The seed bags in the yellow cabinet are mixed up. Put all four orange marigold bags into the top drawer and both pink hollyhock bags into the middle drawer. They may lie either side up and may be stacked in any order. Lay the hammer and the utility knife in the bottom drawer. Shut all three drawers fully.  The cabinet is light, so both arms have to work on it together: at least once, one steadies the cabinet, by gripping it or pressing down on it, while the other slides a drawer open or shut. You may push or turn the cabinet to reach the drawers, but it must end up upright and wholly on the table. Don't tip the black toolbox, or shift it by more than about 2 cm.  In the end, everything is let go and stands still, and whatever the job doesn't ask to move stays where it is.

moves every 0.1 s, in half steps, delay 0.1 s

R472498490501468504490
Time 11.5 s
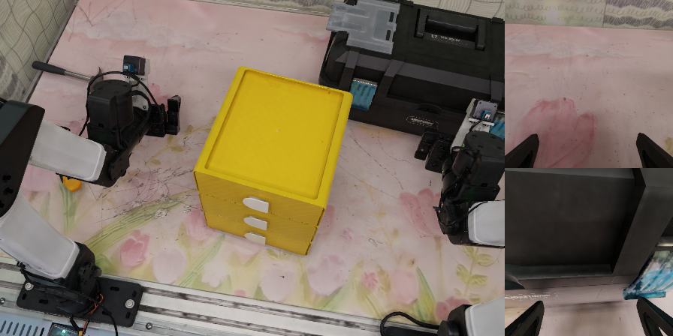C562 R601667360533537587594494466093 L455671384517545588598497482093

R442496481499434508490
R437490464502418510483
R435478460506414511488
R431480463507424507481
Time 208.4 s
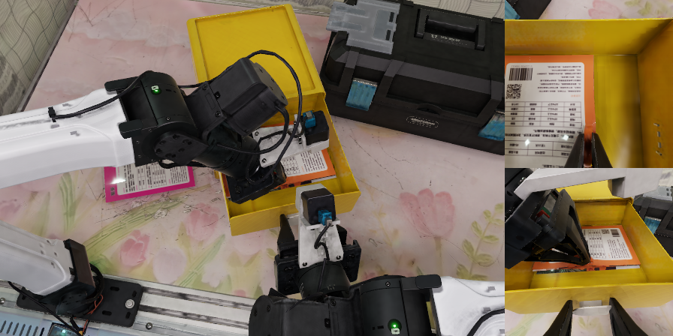C562 R518635305481539590598502520038 L514639321554583514522502403009

R503520495495496493525 L500506498496502501517
R504518497497496492517 L499506496496502501511
R504508499 L499506496
L499506496
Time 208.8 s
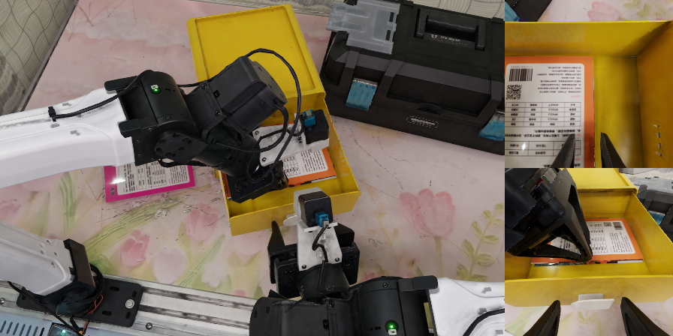C562 R519638304480543588598501522061 L514639321555582513522501402025

R500494502 L498506498
R500492502 L498506500
R500492502 L498504500
R500492502
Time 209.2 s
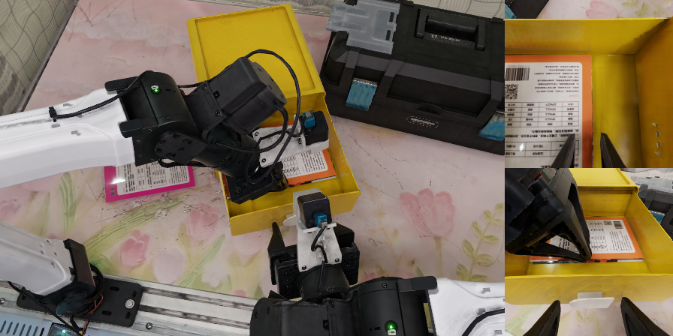C562 R519638304480543588597499522061 L514639321555582512521500402025

R500494502
R500494502
R500494502
R500494502
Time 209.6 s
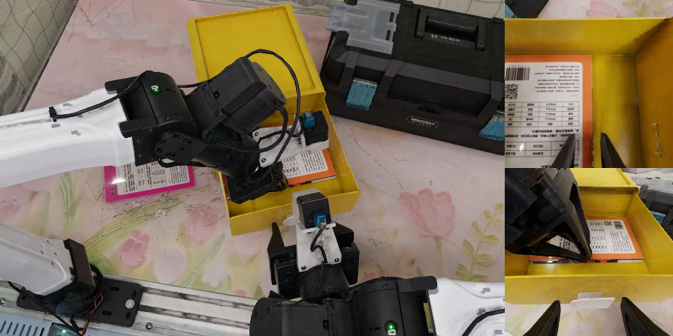C562 R519638304480543588597499523061 L514639321555582512521500402025

R500494502
R500496502
R500496502
hold
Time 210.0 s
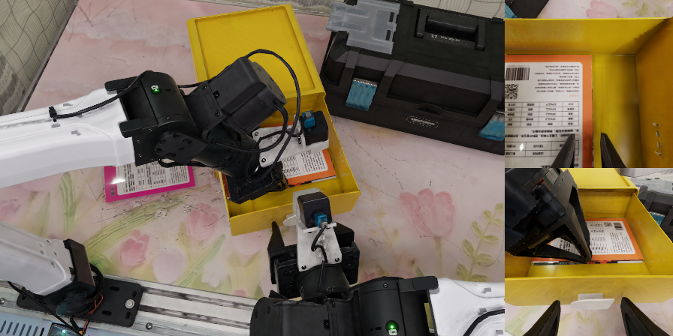C562 R519638304480542588597500522061 L514639321555582512521500402025

hold
hold
L479480493499500506500
L459458484496500511500
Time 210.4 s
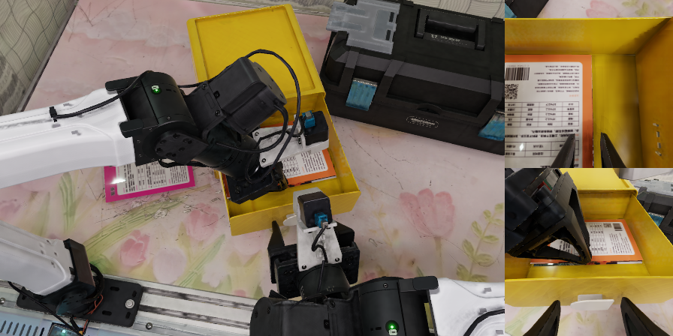C562 R519637304480542589598500522061 L514639320555583512521500402025

L449420484497500509500
L447388488
L420398495508498499500
L390422497514498500500
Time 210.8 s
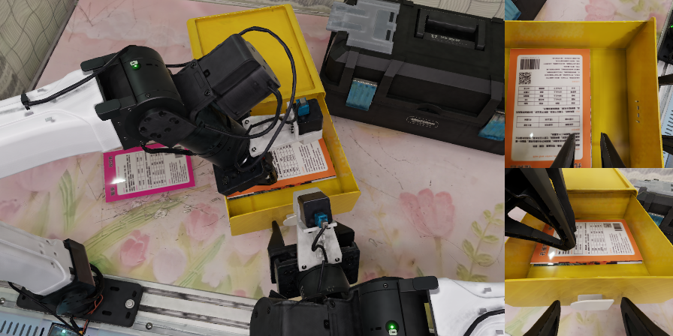C562 R519637304480542589598500522061 L509629319552585511521500402025

R486494516498496500500 L362458498519498503500
R471486531498492500500 L352478500521498507500
R462486563498490502500 L352498500522500509500
R455490582499488504500 L360504498522506511500
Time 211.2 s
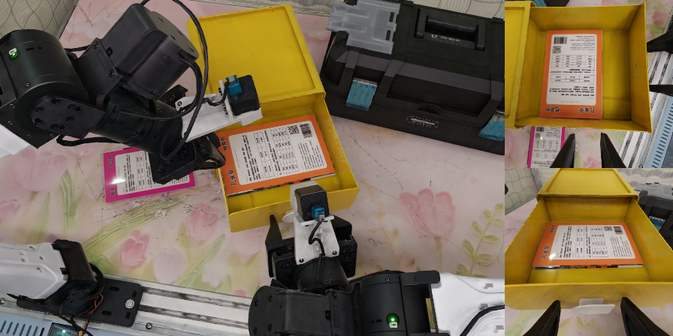C562 R518636306480541589597499522061 L492621320554582519524506403025

R453496601499488504500 L377520504517512503500
R448498606498486502500 L396536507514520498500
R445502612498486502500 L418570517505524495500
R443506613498486502500 L441588524501532494500
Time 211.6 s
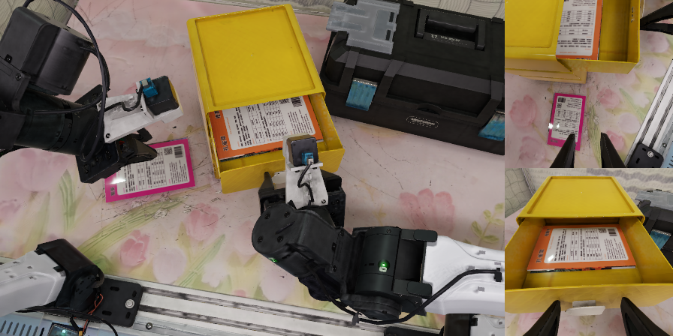C562 R516636324483542589598498520061 L466624325549581531531517407025

R444496604499486506500 L456602531497534492500
R445488596499488508500 L461604537499534492500
R453488583499490508500 L460604543500530490505
R459490573499492508500 L457602547503526491505
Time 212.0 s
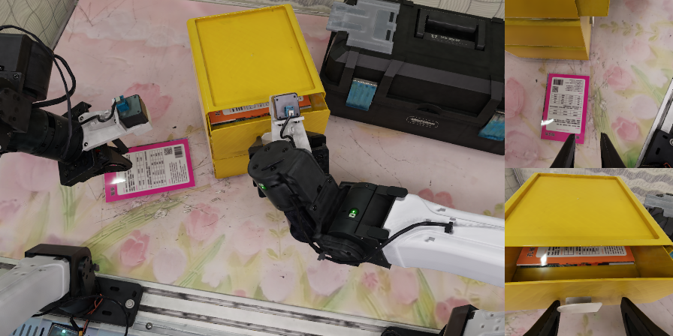C562 R513638341485544589598496519061 L454644331550584521528508404026

R465490548500492510500 L464590538498520490500
R470492527500492510500 L470578529494514489500
R472492513502492510500 L489540518500510490500
R473492508502492510500 L502512510505508491500
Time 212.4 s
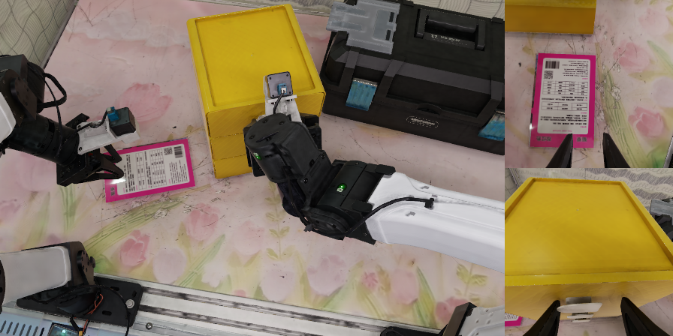C562 R511638347485544589598496519061 L446661336553584511523498403030

R475492508502492510500 L511494502507506493500
R475494508499492508500 L512490498505504493500
R479494507499494506500 L512492496503502493500
R485494507501496506500 L511492494501502494500
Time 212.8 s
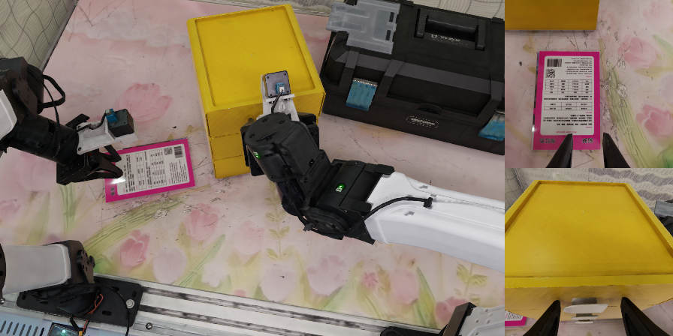C562 R510638347483544588598497521061 L445662338553584511521500402030

R489494506501498506500 L509492494
R493494505 L507494495
R495494505 L505496493
R495494505 L503498493
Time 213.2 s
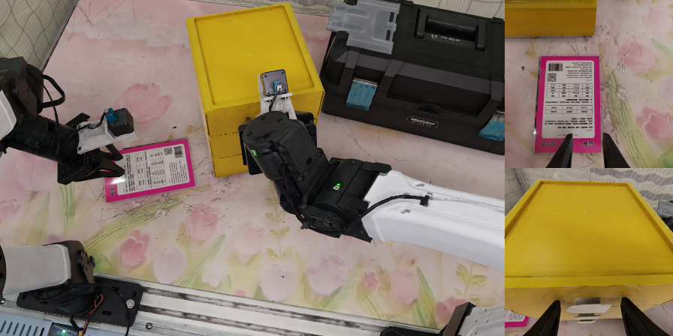C562 R509638348482544588598497521061 L446662338555583512520501402030

R495494505 L501500494
R494494503 L501502496
R496494503
R496494503
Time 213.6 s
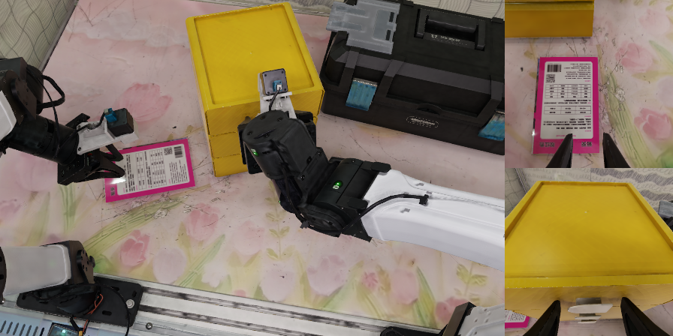C562 R509638348482544588598498521061 L447661337556582512520500402030

R498494500
R498494500
R498496500
R498496500
R503500483 L509526503504498501508
R509506466 L517552507508494501508
R505530471503500506500 L525568504508496501510
R504554477506500509500 L526566512511496502506
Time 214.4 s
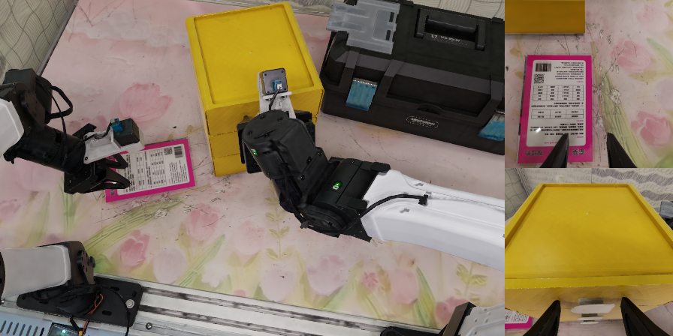C562 R508637348480542588598501522061 L449667334556582509520498402038

R511588482502502502500 L520552521512496502500
R514608486497502494500 L514542524512496502500
R515604490494502489500 L507534529512496502500
R517588495492502485500 L507534529511496502500
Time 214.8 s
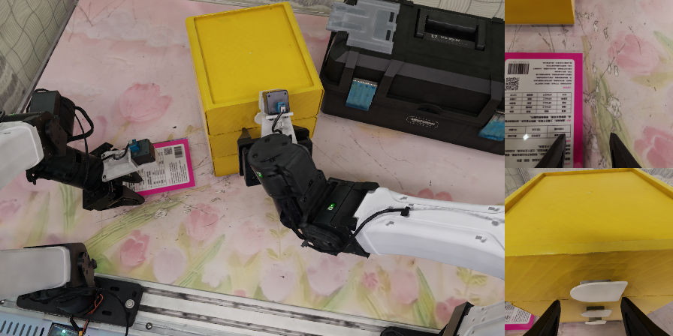C562 R507646347477539589597505523061 L453676332556582510520498402043

R519556493494502487500 L507538521506498501500
R518540489494502487500 L510538513502500502500
R522536486494502487500 L506526513
R524538486493502485500 L503512516506498501500
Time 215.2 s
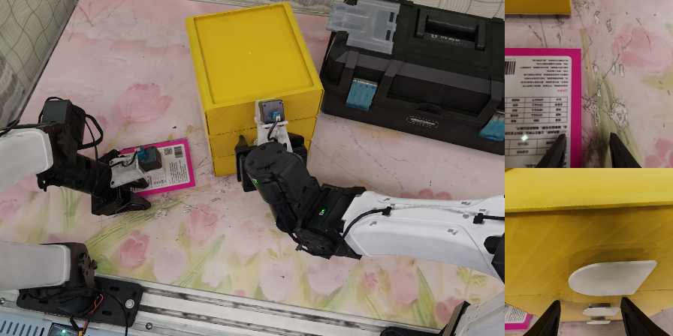C562 R506651348477539589597505523061 L454682332557582509519497402043

R524538486493502485500 L499504518507498503500
R524538486493502485500 L497504517507498503500
R522536488494502487500 L497504517507498503500
R519526491494502489500 L497504517507498503500
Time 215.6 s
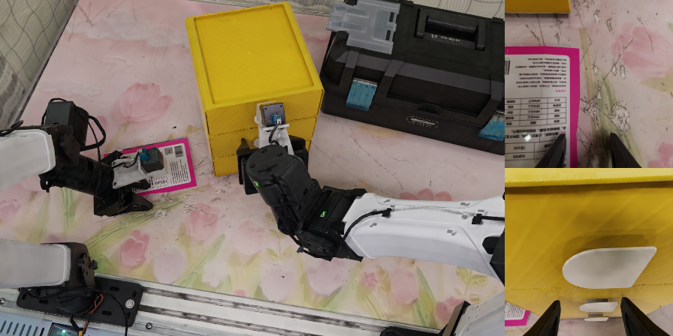C562 R507653347477540589597504523061 L455682332557582509519497402043

R513516494496502490500 L498504512
R510510496497502492500 L498504511
R508506497 L497504505
R506504499 L496504501
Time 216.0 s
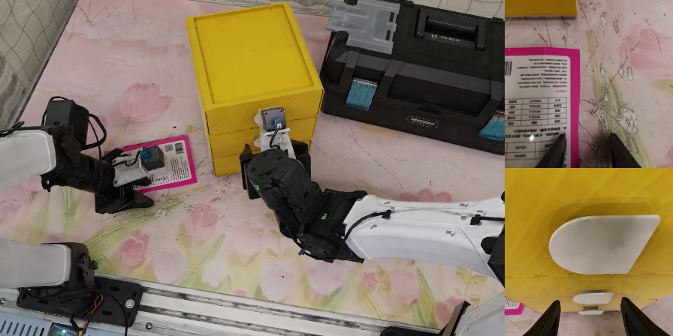C562 R509655346479543588597500523061 L455683334557582512520500402043

L496502499
L496502499
L496502499
L496502499
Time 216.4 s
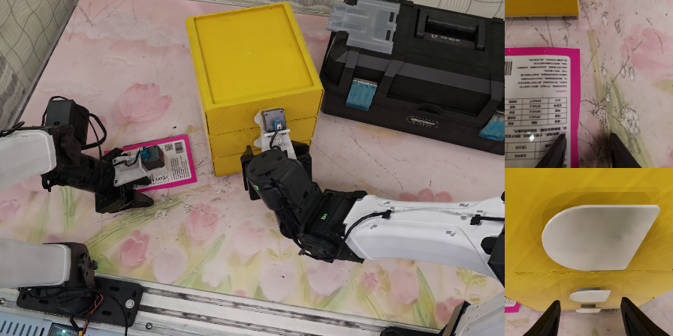C562 R509656346480543588598499522061 L455683335557582512520501402043

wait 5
L495484483494504499495
L493466469488508498495
L478426465485506496493
L469388471489506494493
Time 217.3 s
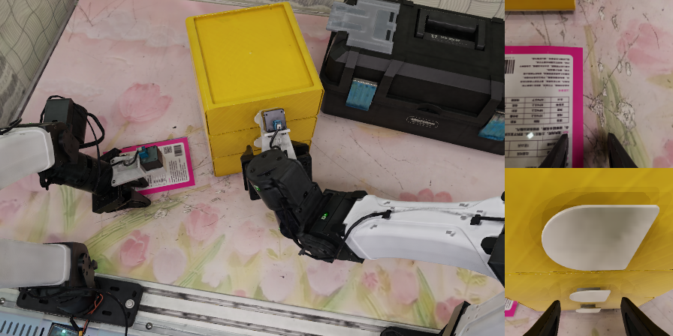C562 R509656346480543588598499522061 L454682334555583510519499402038

L465374496503502493495
L469382507509500494500
L487426494503502493500
L502458488499504492500
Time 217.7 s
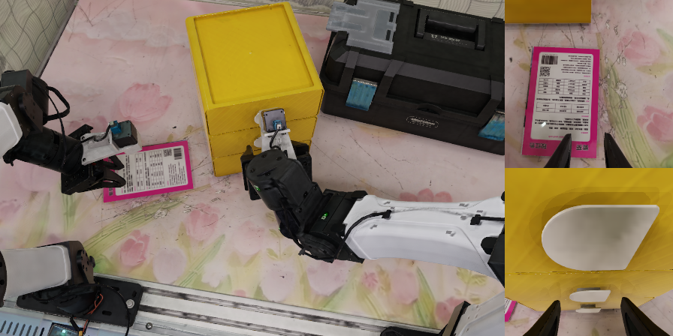C562 R509656346480543588598499522061 L445665336552584513522501402032

L512478484498504490500
L513480490500504490500
L512480496502502489500
L512480500505502491500
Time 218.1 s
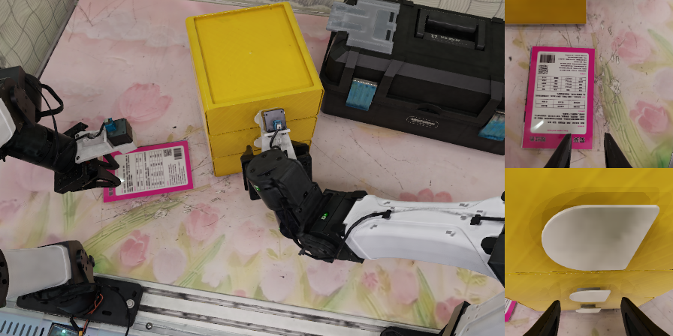C562 R509656346480543588598499522061 L445664334552585510520499402032

L511480504505500491500
L511482506505500491500
L509488505505500493500
L506494501
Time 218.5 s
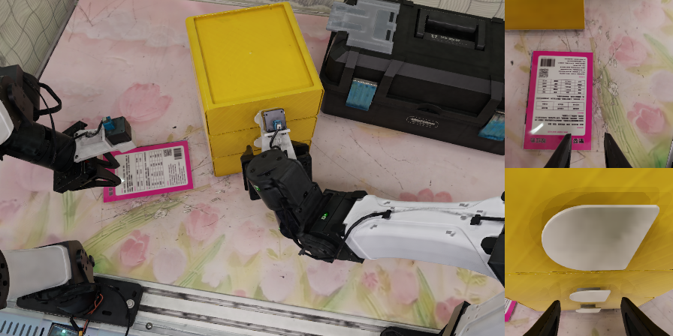C562 R509656346480543588598499522061 L445662334555583510520499402032

hold
hold
hold
L498504500
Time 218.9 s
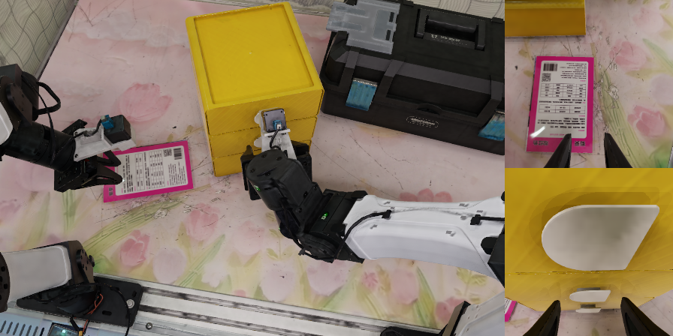C562 R509656346480543588598499522061 L446661334556582512520501402032

L498504500
hold
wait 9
L508528509504500501506
L515554518509500503506
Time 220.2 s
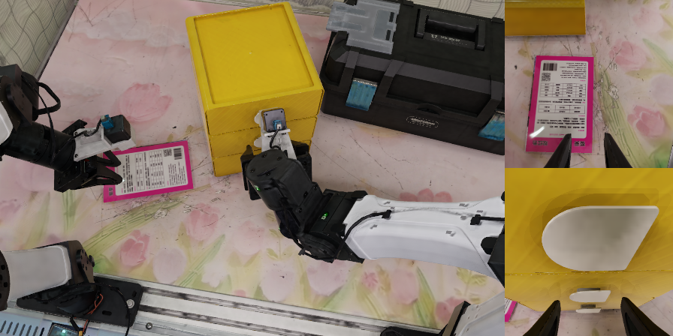C562 R509656346480543588598499522061 L446661334556582512520500402033

L525572514506502501508
L529574514504502501505
L523558515
L517546516506498501500
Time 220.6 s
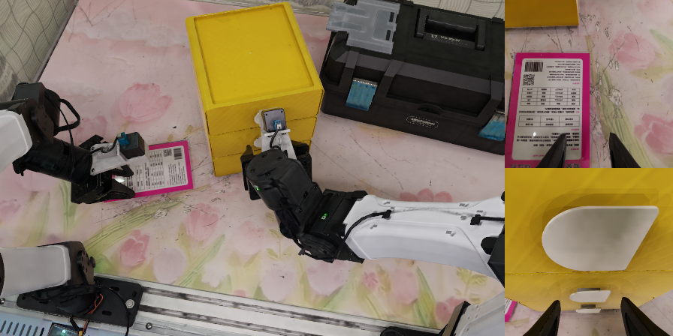C562 R509656346480543588598499522061 L449671333556582510518500402041

L511536518506498501500
L511536518506498501500
L513536508502498502500
L514536500500500500500
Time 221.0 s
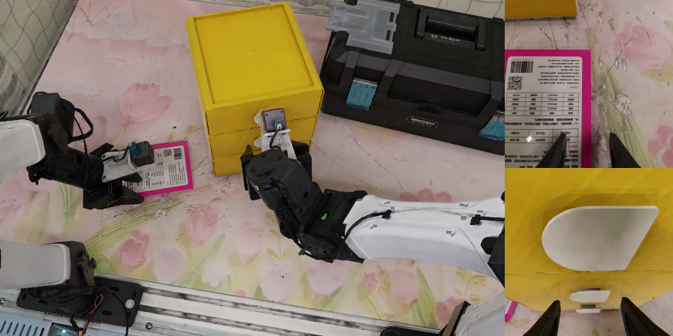C562 R509656346480543588598499522061 L451678334556582510517500402042

L511524502
L505514505
L503506506
L503506504
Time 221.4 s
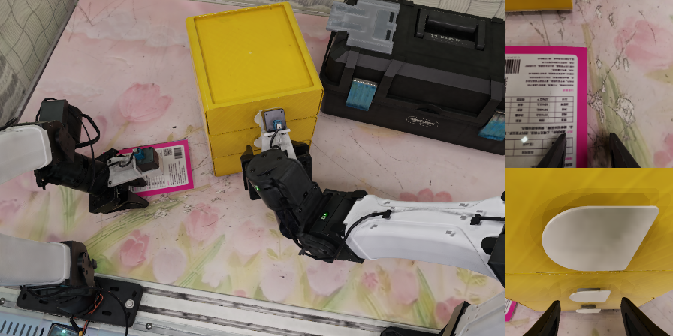C562 R509656346480543588598499522061 L453682334557582509517500401042

L503506504
L503506504
L502504502
L502504500
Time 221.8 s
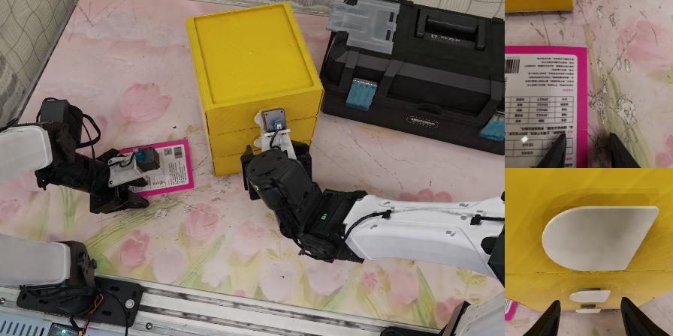C562 R509656346480543588598499522061 L453683334557582510517500401042

L502504500
L502504500
L500504498
L500504498
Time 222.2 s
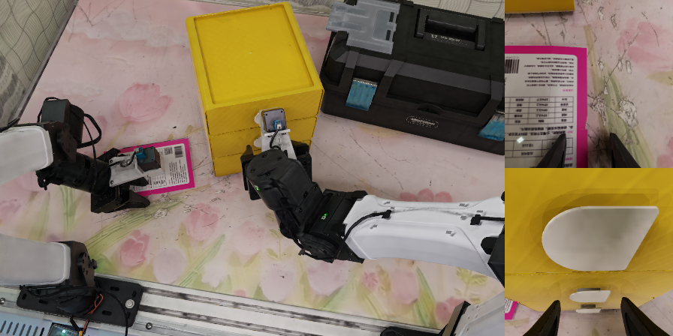C562 R509656346480543588598499522061 L453683334557582510517500402042

L500504498
L500504498498500502495
L500504498498500502495
L499504496498500502493
L499504494496500503493
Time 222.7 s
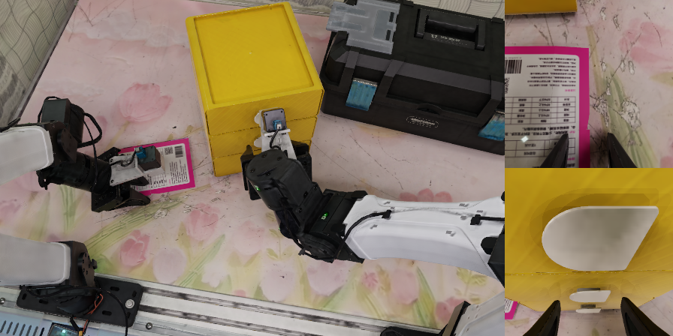C562 R509656346480543588598499522061 L453683335557582511517501402037

L499504494496500503493
L498502490494500501493
L498502488494500501493
L498502488494500501493
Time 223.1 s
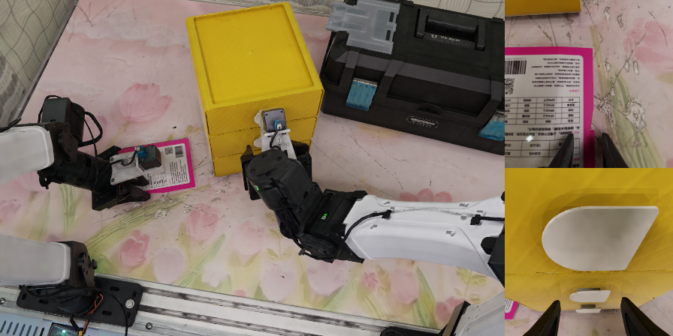C562 R509656346480543588598499522061 L453683336556582513518503402026

L500502486494500501493
L498502488494500501493
L498502488494500501493
L498502490496500501493
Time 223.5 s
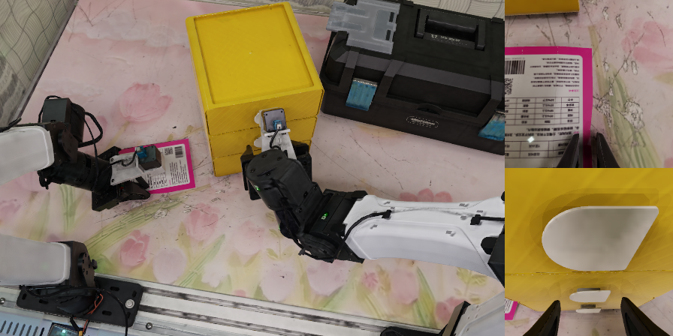C562 R509656346480543588598499522061 L453683335556582512517502402018

L498502490496500501494
L498502490496500501494
L499502492496500501495
L498502490496500501495
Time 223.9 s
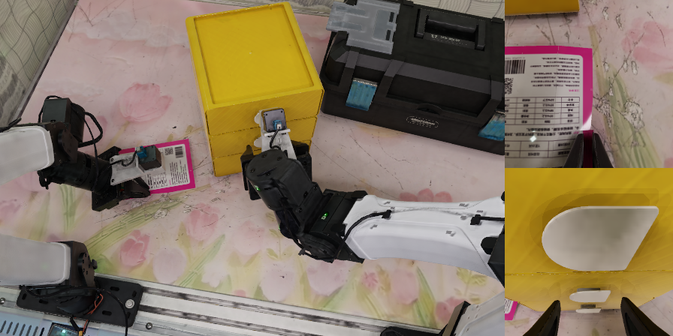C562 R509656346480543588598499522061 L453683335556582512517502402010

L499502494498500500495
L498502498498500500495
L498502498500500500506
hold
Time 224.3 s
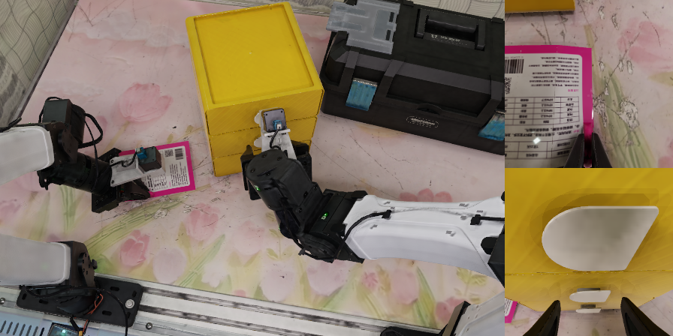C562 R509656346480543588598499522061 L454683334557582510517500402009

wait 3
R497498505
R495498509
R494498513500500500495
R493498517500498500495
R489498520500498500494 L503462495496498499500
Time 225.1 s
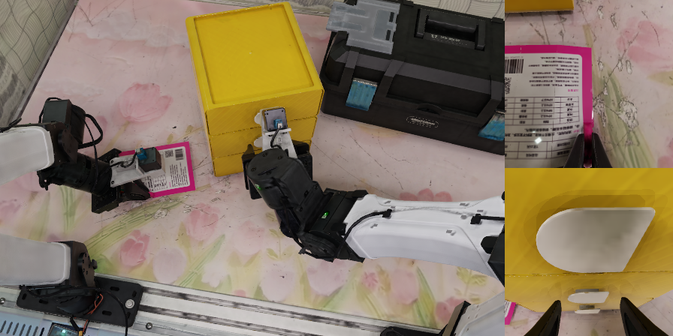C562 R510656347481543588598499522059 L454683334557582510517500401009

R485498523 L507422491491494497500
R485498519500500500471 L505382495493492497500
R486504512500500500473 L507350517505490495500
R493506509500502498460 L506362527514492496500
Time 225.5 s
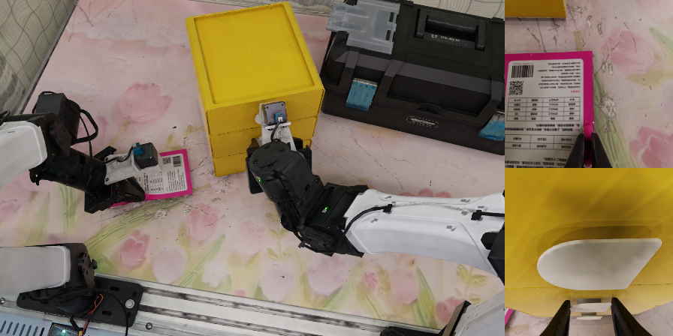C562 R509655348479543588597501523040 L453674331555583506519495402009

R496506511502502498462 L508384525513494494500
R496506511502502498462 L509416519509498494500
R496506511502502498462 L510430523511498494500
R504508489502504498490 L511432520514498496500
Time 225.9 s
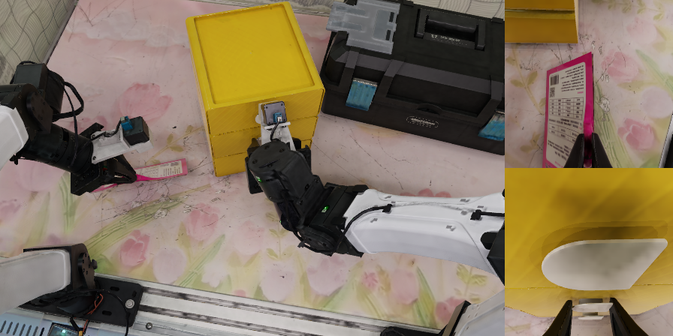C562 R509655348479543588597501523038 L453660332555583508521496402009

R513508468502506498490 L511432520515498495500
R520510446501508496490 L510404513522494496500
R527510431499508496490 L509380507526488496500
R530512424499508496490 L510354500532486497500
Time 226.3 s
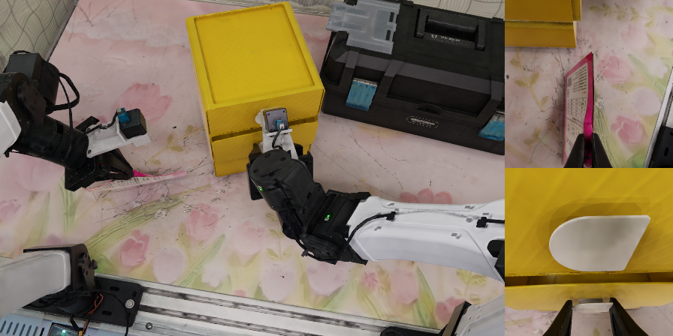C562 R509655346479542588597501523038 L453655331555583508522495403009

R532512424497508496490 L511344494534484497500
R532512424499508494490 L512342496536480496500
R533514426497508494490 L508342499536478496500
R535514426499508494490 L516350499532472497500
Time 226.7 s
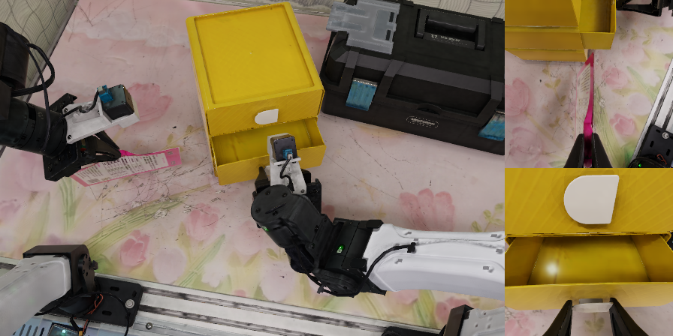C562 R512655333479542588597501522038 L453633329551582524529510405009

R537514425499508494490 L524356500528468496500
R537516425499508494490 L561384504517472491500
R539516427499508494490 L589404514510472486500
R539516429499508494490 L614426518503476483500
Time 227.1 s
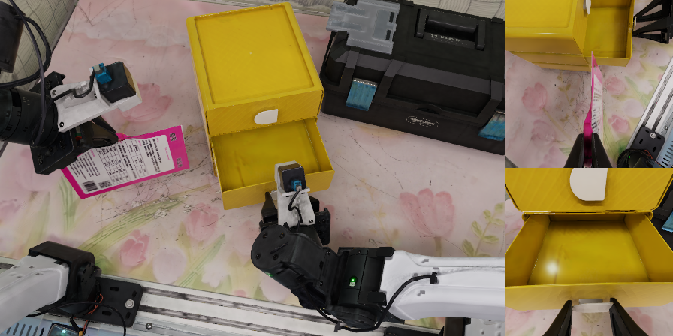C562 R514655322480542588598501522038 L457617325547582533533518407009

R541516429499508494490 L625432533501472480500
R531514430499504496490 L637438545502462473500
R521510430499500496490 L645438545505454467500
R517510453 L651446546506448463500
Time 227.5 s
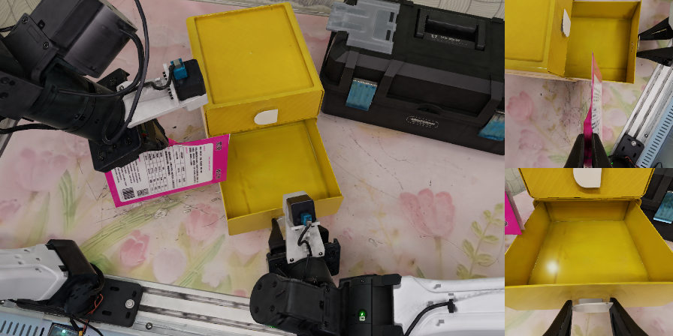C562 R517655311480541589598501522038 L474616322542587525531512406009

R512510472 L653448546505446459500
R508510487495500497490 L656450548503446459500
R507510491495500497490 L659454545502448459500
R507510493495500495490 L652456538504458461500
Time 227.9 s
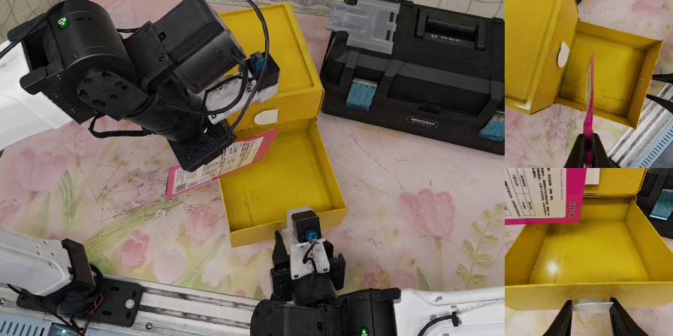C562 R518655306479540589598501522038 L496620326534589529550509414009

R507510493495500495490 L641456530504468463500
R507510495 L601448524506478465500
R506510497 L570440519508484464500
R506510499 L547436515508490464500
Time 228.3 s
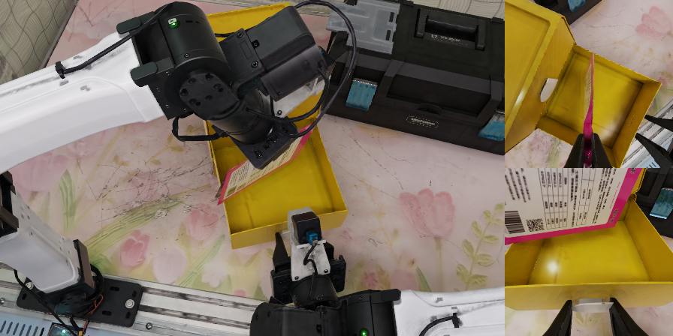C562 R518655305480541589598501522038 L511623329531590532561507421009

R504510499 L542436511509494466500
R504508499 L542436509509496466500
R502508498 L542436509511496466500
R502508498 L540444508509498470500
